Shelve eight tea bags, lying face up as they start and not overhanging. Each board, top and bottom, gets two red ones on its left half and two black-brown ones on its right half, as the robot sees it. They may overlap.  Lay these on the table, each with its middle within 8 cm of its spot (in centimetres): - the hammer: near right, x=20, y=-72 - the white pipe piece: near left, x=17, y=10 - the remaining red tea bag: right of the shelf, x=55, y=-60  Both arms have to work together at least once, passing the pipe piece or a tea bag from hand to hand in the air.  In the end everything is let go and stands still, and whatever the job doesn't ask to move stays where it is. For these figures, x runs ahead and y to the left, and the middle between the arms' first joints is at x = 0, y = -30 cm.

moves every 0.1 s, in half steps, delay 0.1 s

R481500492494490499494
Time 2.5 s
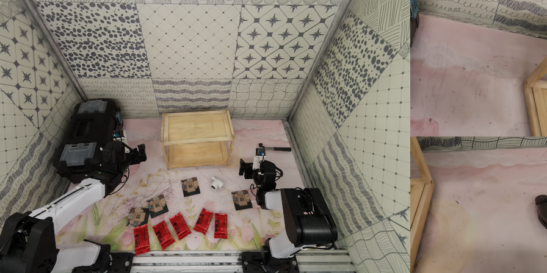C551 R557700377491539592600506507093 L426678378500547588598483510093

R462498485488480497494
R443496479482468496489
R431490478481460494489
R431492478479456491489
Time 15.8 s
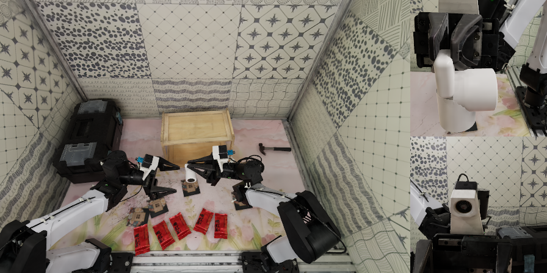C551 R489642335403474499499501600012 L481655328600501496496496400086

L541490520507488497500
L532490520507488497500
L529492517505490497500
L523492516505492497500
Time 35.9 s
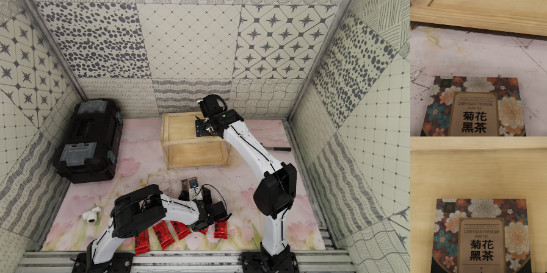C551 R508664392493579560599501511087 L490718348476545586597501526092

R506474466 L494520499
R508458447 L494516499
R520458424499504498500 L495514497496500499494
R528450408500510500500 L494512499496500499494
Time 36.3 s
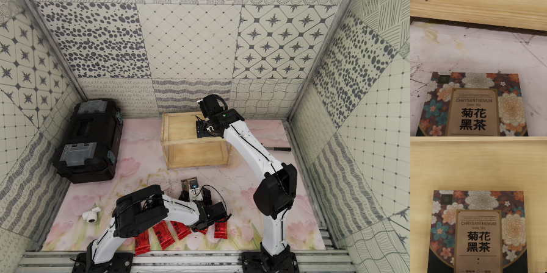C551 R509663390494581558599500511086 L490719348477545586597501526091

R555450424500520502494 L494512499496500499489
R576458456500530502494 L494512499496500501489
R591474488495538503489 L495512497498500501489
R601484507491544502489 L497514497496500501489
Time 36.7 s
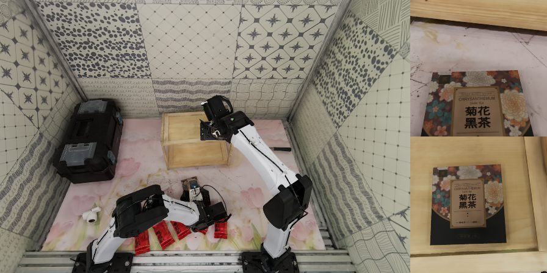C551 R514656381495580559600503504079 L490719348477544586597500526077

R599478517493546503489 L497504497496500499489
R589476525495546505489 L495494497496500501494
R584500526491546504489 L497482495496502501494
R587518524489548504489 L497470495496502501494
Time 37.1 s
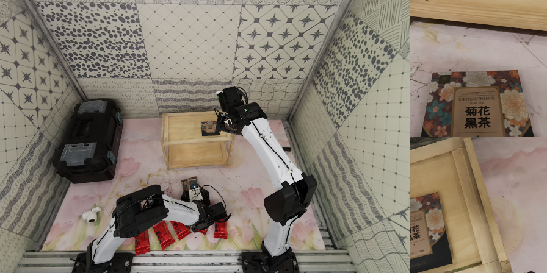C551 R528652387505581559598508481062 L490719348477544586597500526075

R586534520489550504489 L499452498498502501504
R582538517491550504489 L500434500498504500500
R578542518494552507489 L514426509502506499500
R576546520496552507490 L528420521505506497500
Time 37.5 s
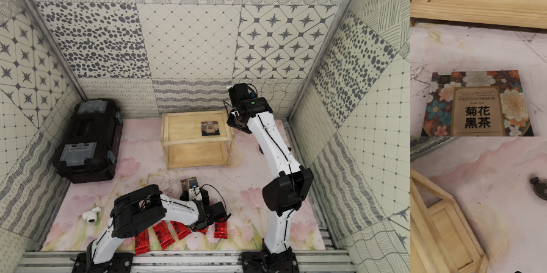C551 R541657392515584552590510458045 L489717347477546585597503525075

R574550519498554508494 L539434528505506497500
R569558520501554506500 L548446532507506496500
R567566520501554506500 L548458534507506497500
R565570519501554506500 L548472532507508497500
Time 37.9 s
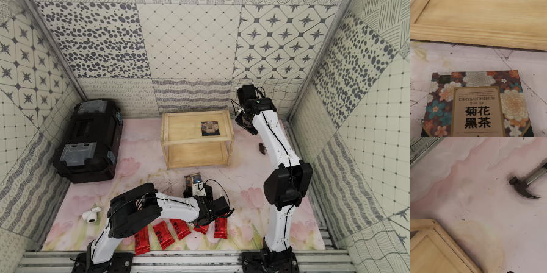C551 R552664396523585547575515436037 L494712350480546586598502522075

R565570519503556507500 L551480528506508499500
R564570517503556505500 L551484526507508497500
R562572515503554505500 L558478526507508496500
R562574515503554505500 L558474524507506496500
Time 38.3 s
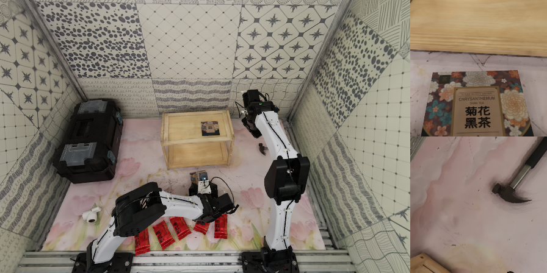C551 R561675401529587541555519419037 L500712353483545587598504518075

R563576513503552503500 L559470520507506496500
R563576513503552503500 L558470516507506496500
R561576510503548503500 L553470519507506497500
R559576510504546501500 L552470522507506497500
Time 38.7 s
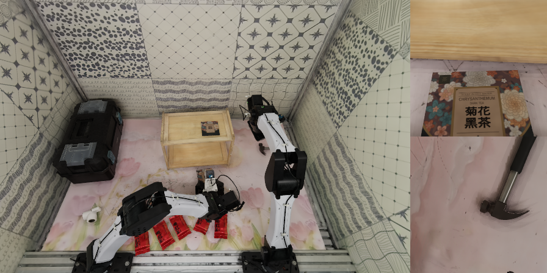C551 R569686404534587535533523408037 L507711356485544588599503515075

R543554502502534499500 L539472517507506497500
R537550498500530498500 L530474521507504497500
R533544498501526496500 L523474526507504496500
R536546496499526496500 L524474530505502495500
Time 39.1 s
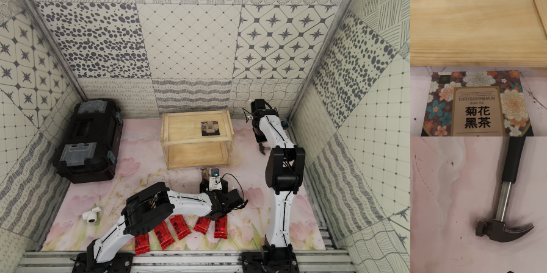C551 R575694407537587532516527405037 L511711358487544589599505512075

R534544494497522495500 L522474528506502493500
R531540491495518495500 L519472525506502493500
R527532490495516495500 L516472520506502493500
R523528489495514495500 L516474518506502493500
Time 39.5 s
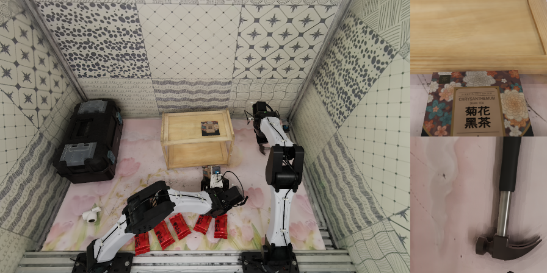C551 R579699409539587530507529405037 L513711360489544589599505510075

R524528487495512495500 L514474518506500493500
R523526489495512495500 L512476517506500493500
R522526487493510494500 L512476517508500494500
R522530487493510494500 L512476519508500494500
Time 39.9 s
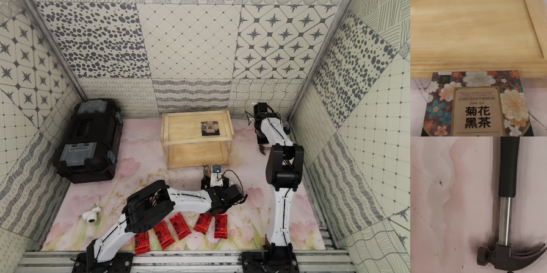C551 R581702409539587529502531405037 L513711362489544589599505510075

R518524486493508494500 L513476515506500493500
R516518485494506492500 L509478512505498495500
R512514482492506492500 L510480511505498495500
R513514480491504494500 L510480509505498495500
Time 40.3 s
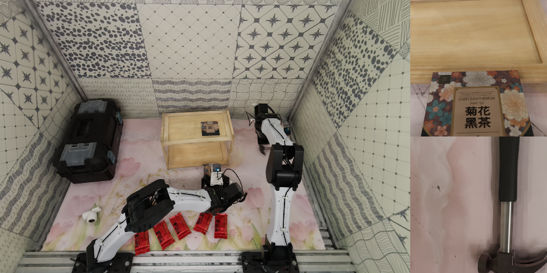C551 R582703410540587529500532405037 L513710363490543590599504509075

R511516480489504493500 L510476509506498493500
R511516480489504493500 L510474509506498493500
R510514482491504494500 L510476509505498495500
R508510483493502496500 L506480508505498495500
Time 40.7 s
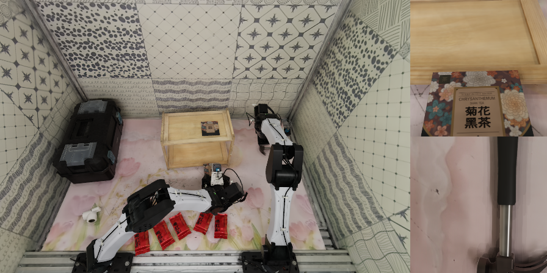C551 R583704410541587528499531405037 L514710363490543590600503509075

R505506487495502497500 L501488504
R502500492 L498494501
L496496501
L496496501
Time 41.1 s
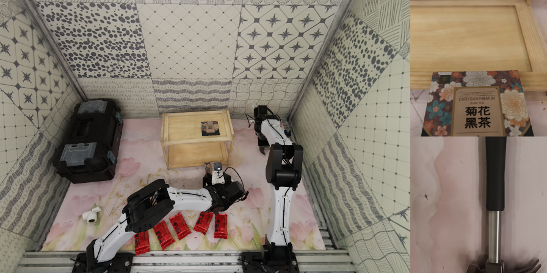C551 R583706408543587525499528404037 L515708364491542590600501510075

L496496501
hold
hold
R498498501
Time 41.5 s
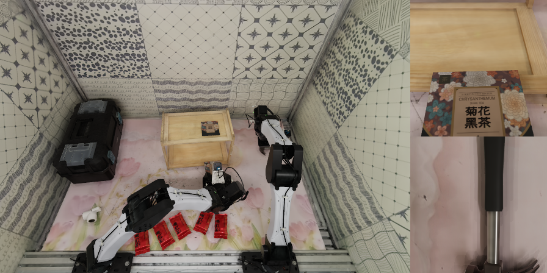C551 R584706408543587525499528404037 L515708364490541591599501510075

hold
hold
hold
hold
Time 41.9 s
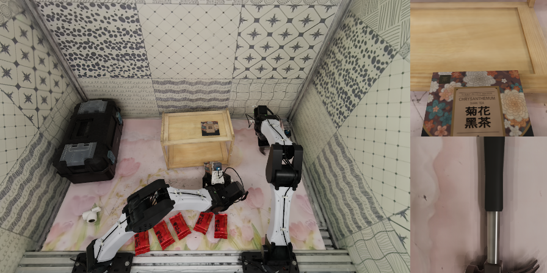C551 R584706408543587525499528404037 L514708364490541591599502510075

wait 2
R518518502 L499502520
R534536502500502502500 L496506542
R536548502 L494512560
R529550507 L498520569
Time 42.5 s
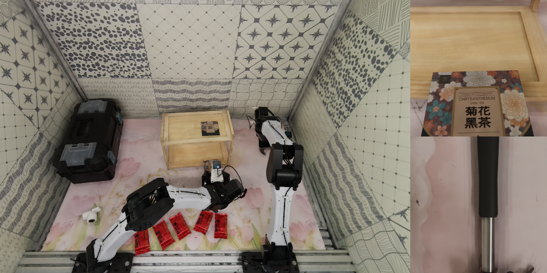C551 R586708407544587523497527404037 L513708367489540591599502512075

R510552511 L508526570496506499500
R499550512 L517530568496508499500
R497546512 L519528566496510499500
R495544511 L519522566496510499500
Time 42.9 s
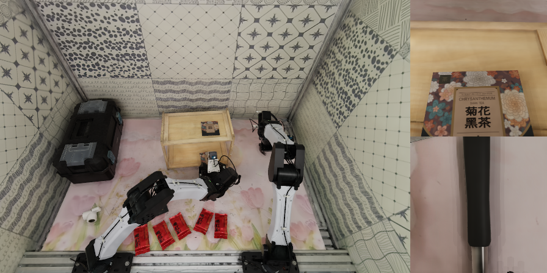C551 R590714406545587522495527404037 L510709379486540591599502514075

R494534509 L518520562497510497500
R494524509 L518518554497510497500
R494516509501496502494 L521520540497510497500
R494514509501496502494 L522524528497510497500
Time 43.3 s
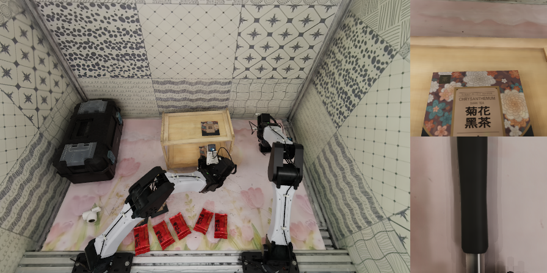C551 R590717407545586523495528404036 L508709389486540591599503514075

R495514505500496502489 L523524516495508497500
R495514503498496501489 L525522506495508497500
R495514503498496501489 L524522504497508497514
R496512501498496501489 L520524501496506499511
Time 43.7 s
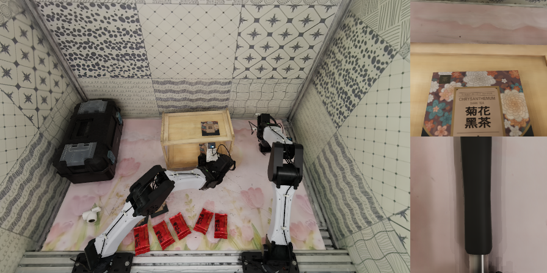C551 R590718407545586523496528404021 L509709392487540591599502513077

R497504503500498502490 L521522489496506499506
R498502501500498502492 L522520476496506499500
R497482497500500502493 L522514452497506497500
R497462497500500502495 L523512429496506499500
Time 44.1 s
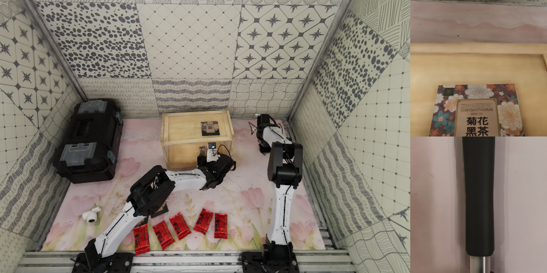C551 R590719408544586524497528404012 L509710391488540591599503512086

R498438483500500502495 L520502416
R498414467501500502504 L518474414
R499412471 L512476433
R500410455509500498500 L507466436
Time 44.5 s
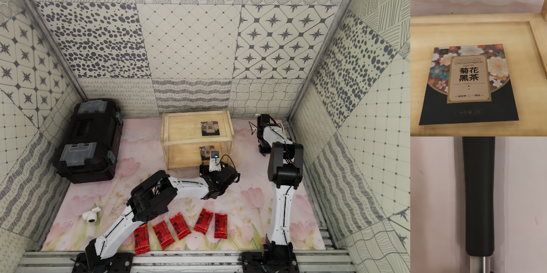C551 R589718404542588520497523403012 L513713379490542590600504509086

R504414448511500496500 L500454436501496494500
R505424433514502495500 L497450425499500494494
R507430436515502495500 L499446416496504493494
R508436440518502494500 L496454411493510494495
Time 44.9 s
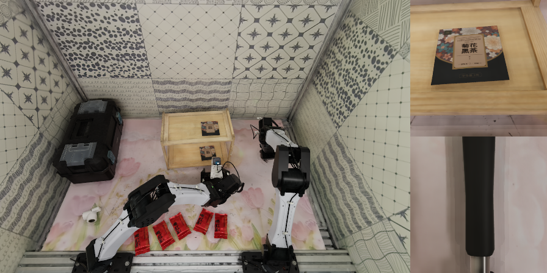C551 R587714392541590517498519402012 L514710369491543590600504507082

R509442445520502494500 L489464413491512494500
R511448445520502494500 L481478413487514495500
R511450445522502495500 L483486414483518494500
R511452445520502494500 L484492412481520494500
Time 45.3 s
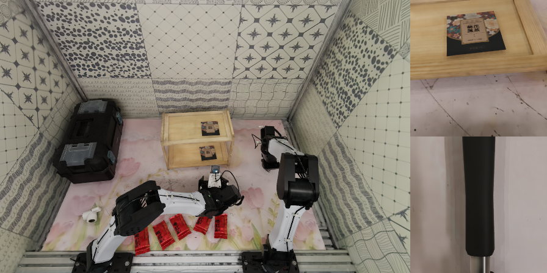C551 R587713377541590516498519402012 L511706356497547588600505501079

R511454445520502494500 L484494410481522495500
R510458447520502494500 L486498409481522495500
R509462443520502494500 L486500409479522495500
R507462442518502494500 L486502409478522497500
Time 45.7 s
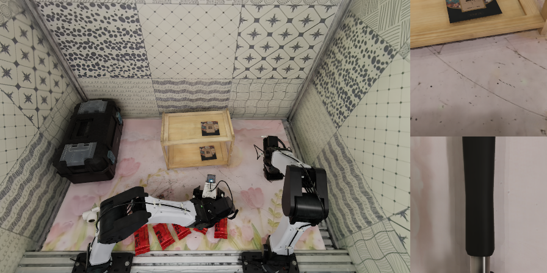C551 R587712364541590518498520402012 L508706343506554584599505490079

R505464442518502494500 L484504408478522497500
R505464442518502494500 L484504408478522499500
R506468440516502493500 L483506408478522499500
R506470438516502493500 L483508408478522499500
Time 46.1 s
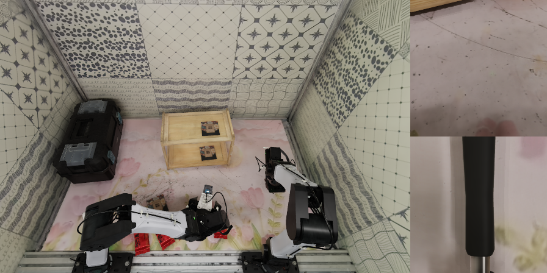C551 R586711351541589519498522402012 L505707329515561578597504478079

R506472440514502495500 L482510410477520501500
R507472463514502495500 L487506433484514500500
R505474468512502494500 L487506440485512501500
R505478468510502494500 L484506445487510501500
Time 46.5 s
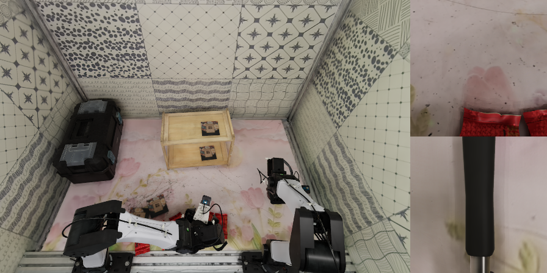C551 R585710340541589522499524403012 L504708318522567571595503468079

R505480462508502494500 L484504445487510501500
R505480470508502494500 L486502454488508499500
R505480477508502494500 L489500460490506500500
R506482481507502496500 L488502464490504500500
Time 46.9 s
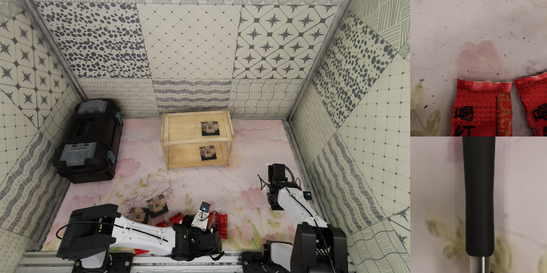C551 R585710334541589522499525403012 L502709311525570567593502463079

R506480483507502496500 L489502467492504500500
R506480485508502494500 L487502468492504500500
R506482485508502494500 L486500470492502500500
R506484485507502496500 L488498471494502501500
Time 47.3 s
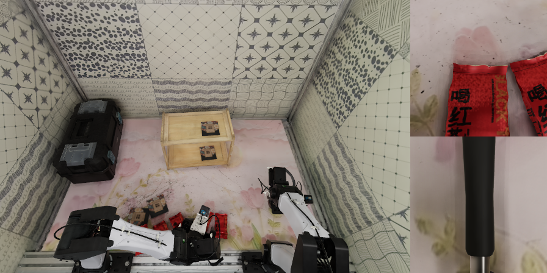C551 R584710331541589522499525403012 L502710308526571565592502461079

R508482485507504496500 L488498471494504501500
R508482492508504494500 L489498477494502501500
R507482497508502494500 L490498483494502499500
R508484502508502494500 L491496488
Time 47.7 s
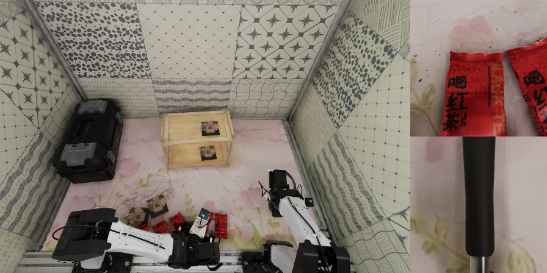C551 R584710328541589522499525403012 L501710305526572564592502460079

R509484504508504494500 L492496490
R509482504510504494500 L494496490
R511482505510504494500 L494496490
R509484504508504494500 L496496491
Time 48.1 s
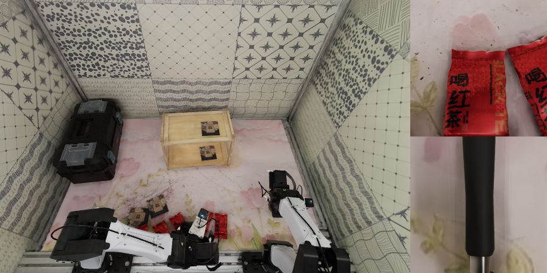C551 R584709328541588523499526403012 L501710305526573563592501460079

R510490502505504495500 L497498493
R508494502 L497502495
R506496501
R503496503
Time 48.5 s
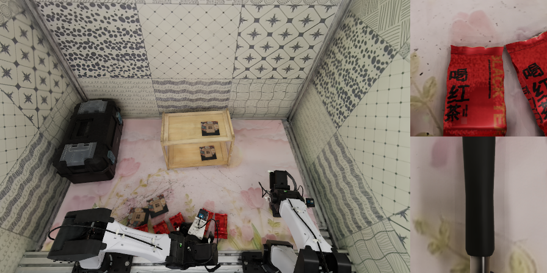C551 R585708328542587524499528404012 L500709303527573562592500460079

R501498502
hold
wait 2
R500520502 L509506525
R500542502 L520514548
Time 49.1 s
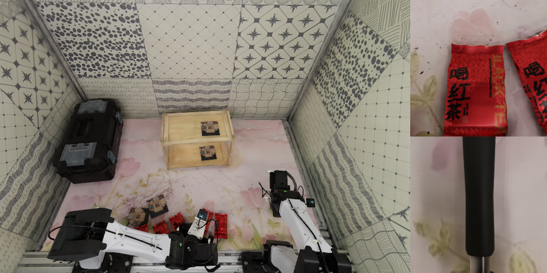C551 R585708328543587525498528404012 L500710303527574562591501460079

R500552502 L523524553
R499550504 L523532551
R499534512 L521538525
R501524515 L518536510
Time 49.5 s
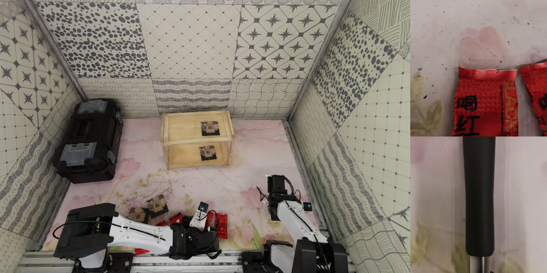C551 R585716327543587523498526404012 L501712311526574563592500462079

R501514513 L513534505
R500508508 L509536506
R499506506500498500530 L506538508
R500506502498498500530 L504540507
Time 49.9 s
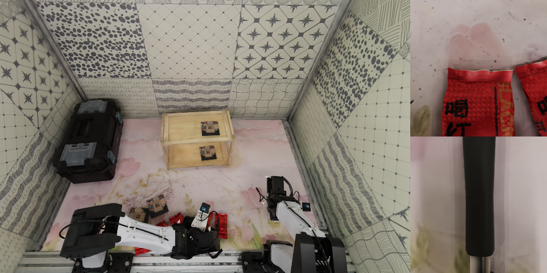C551 R585717328543586525498529404018 L503715311527574562592500460079

R499508498498498501518 L504532507
R496510493495498503500 L505524505
R494502492495498503500 L507516506501500502494
R494492492493498503500 L504516507501500502494
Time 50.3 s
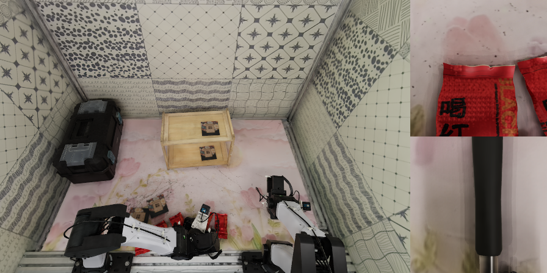C551 R586717329545585527498531405041 L503717311527574562592500460077

R496476493495498503500 L503518507501500504489
R497460497 L502516509501500504489
R494436501500494502500 L503514505501500502489
R490422498496490501500 L505504505500500500489
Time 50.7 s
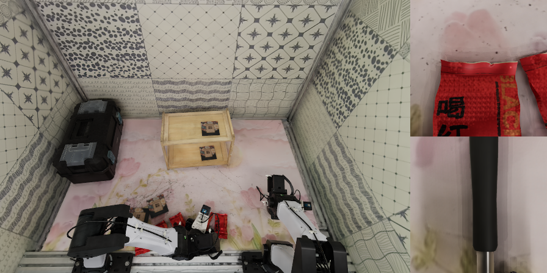C551 R586714329544586526498530405041 L503719311526574562591501459062

R470432487492478500537 L505500505500500498489
R450448476486468499537 L503500503500500500489
R434472466482462498518 L502480500500500500489
R436482465481464494500 L502458500500500500489
